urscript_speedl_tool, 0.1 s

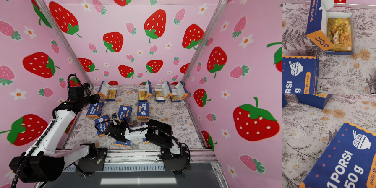R -191 699 300, -26 45 85, 93 -10 34, 74. L -372 540 415, -3 65 76, 100 -4 7, 74. Camera 800, 0 77 64, 100 0 0

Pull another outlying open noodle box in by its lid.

speedl(in_tool([-0.002, 0.003, 0.001, -0.02, -0.01, 0.00]), a=5) # right
rq_move(58) # right
speedl(in_tool([0.000, 0.000, 0.000, 0.00, 0.00, 0.00]), a=5) # left
rq_move(56) # left
